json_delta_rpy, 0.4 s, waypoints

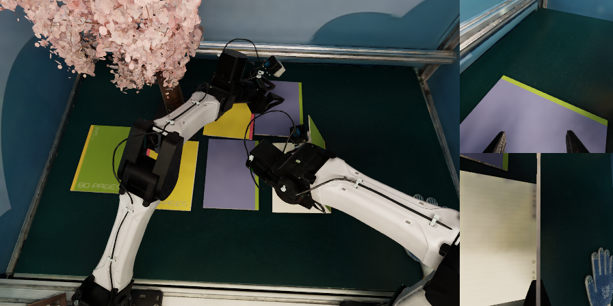R 296 -138 132, 49 -45 -75, -1 -86 51, 2. L 562 -53 91, 36 -82 -44, -91 -42 2, 53. Camera 5 54 781, 46 2 -89, 5 -100 1

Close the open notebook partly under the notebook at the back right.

{"right": {"position": {"x": 8.6, "y": 20.0, "z": 2.4}, "rotation": {"roll": -1.9, "pitch": 0.9, "yaw": 0.6}, "grip": 0.00}, "left": {"position": {"x": 0.0, "y": -0.3, "z": -0.1}, "rotation": {"roll": 0.1, "pitch": -0.1, "yaw": 0.2}, "grip": 0.58}}
